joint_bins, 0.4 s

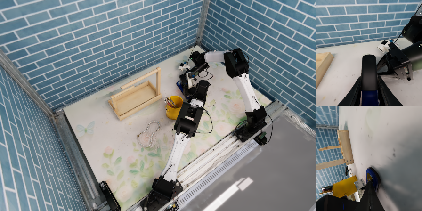R joints -5 145 109 -51 -57 2, 489 -205 19, 11 84 -54, -4 -54 -84, 0. L joints -58 151 108 23 -46 -13, 444 -183 68, 96 -17 -24, -18 -98 -3, 29. Camera -116 403 934, 48 -33 -81, -57 -82 0

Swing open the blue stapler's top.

128 129 129 126 127 126 0 121 119 96 183 119 150 74
